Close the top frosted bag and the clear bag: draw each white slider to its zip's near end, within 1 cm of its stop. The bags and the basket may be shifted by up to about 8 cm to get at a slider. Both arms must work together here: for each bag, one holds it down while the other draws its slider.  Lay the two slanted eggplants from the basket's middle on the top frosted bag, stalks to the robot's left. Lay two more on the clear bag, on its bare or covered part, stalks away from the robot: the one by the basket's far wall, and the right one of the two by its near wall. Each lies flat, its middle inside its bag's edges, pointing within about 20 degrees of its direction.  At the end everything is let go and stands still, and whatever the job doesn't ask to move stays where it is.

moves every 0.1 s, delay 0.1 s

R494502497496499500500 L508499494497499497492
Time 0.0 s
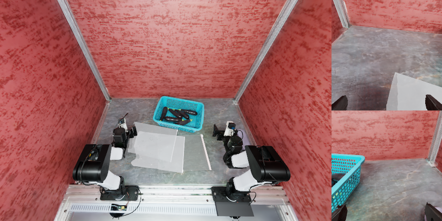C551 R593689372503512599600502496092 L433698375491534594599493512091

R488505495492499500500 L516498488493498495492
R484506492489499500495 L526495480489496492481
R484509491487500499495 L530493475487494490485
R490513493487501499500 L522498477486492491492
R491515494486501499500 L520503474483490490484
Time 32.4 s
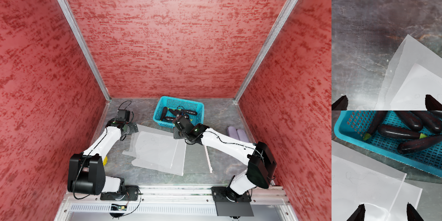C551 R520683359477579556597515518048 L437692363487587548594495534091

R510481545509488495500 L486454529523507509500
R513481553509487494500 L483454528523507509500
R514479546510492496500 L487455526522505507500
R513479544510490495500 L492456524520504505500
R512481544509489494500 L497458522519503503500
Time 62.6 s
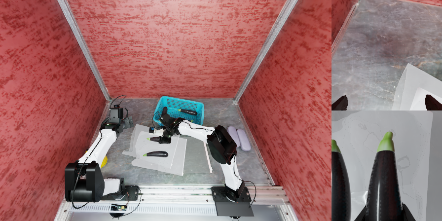C551 R491709355453588504510501600034 L430680371483572567596499526091

R480507506505492508490
R480497508506493509490
R480492509507495509490
R481490510507496509490
R481492510506496508490
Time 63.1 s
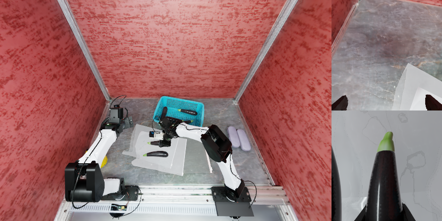C551 R491718353456590499506504600034 L430680371483572567596499526091

R482493510505496507490
R482492510505496507490
R483493510505497507490
R484496509505497506490
R485499509504497505490
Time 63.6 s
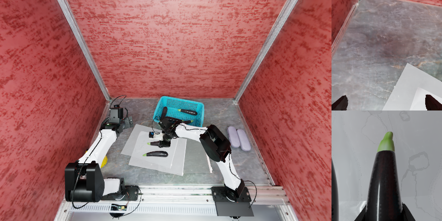C551 R490720353455589498505504600034 L430680371483572567596499526091

R486499509504497505490
R487499508504497505490
R488499508504497504490
R489499507504497504490
R489499507504498504490
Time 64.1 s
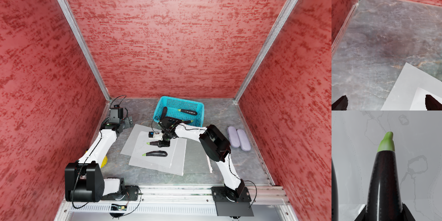C551 R489720354454589498504504600034 L430680371483572567596499526091

R489499507504498504490
R491499507503498503490
R493499505503498502490
R496499503
R499499501
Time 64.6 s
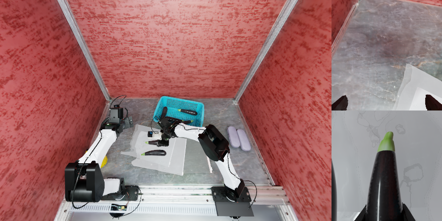C551 R487720355451587500502502600034 L430680371483572567596499526091

hold
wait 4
R500500501500500500533
R500501500500500500533
R500501501500500500528
R503501502
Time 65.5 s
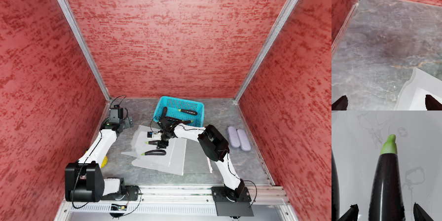C551 R486720355451587500501501600065 L430680371483572567596499526091

R503500502
R503501502
R502487503502501502500
R500474504504501504500
R498451505507501508500
R496428507511501512500
R499408515513501514500
R496417515512501513500
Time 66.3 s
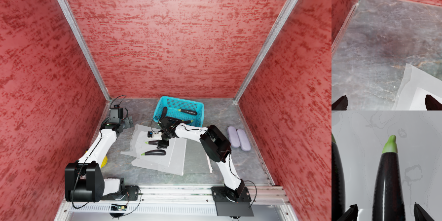C551 R486715355449586502501498600065 L430680371483572567596499526091

R502417520512501512500
R515424530510504506500
R528422538509506501500
R523431532509505502500
R525440526508504500500
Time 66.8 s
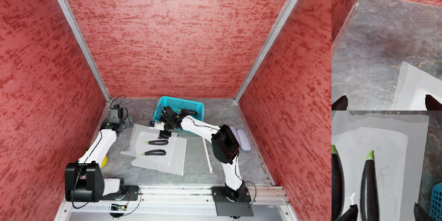C551 R490695365446583512506489599065 L430680371483572567596499526091

R526452519505503498500
R528452522505503497500
R521457521505503500500
R526471524504504498484
R529483524502504496484
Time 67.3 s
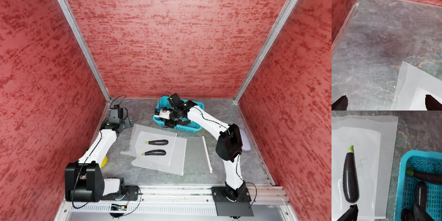C551 R499681375450584520511483598062 L430680371483572567596499526091

R532484528503504496490
R526481524504503498500
R526479524505503498500
R525479526506503498500
R529480531506504497500
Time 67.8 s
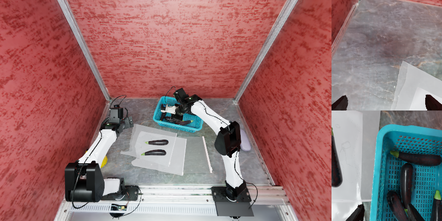C551 R510682385458588523516483597050 L430680371483572567596499526091

R525481525505503498500
R527482526506504498500
R528482525507503498500
R530481530508504498500
R524480526508503499500
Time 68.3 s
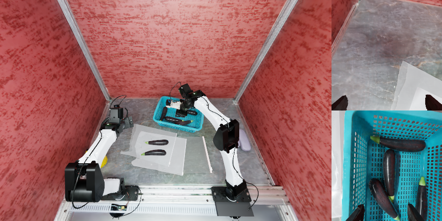C551 R521682395465590527520479596050 L430680371483572567596499526091

R525485527508504499500
R525490527508504498500
R528493531508504498500
R522489528508504499500
R521494528508504499500
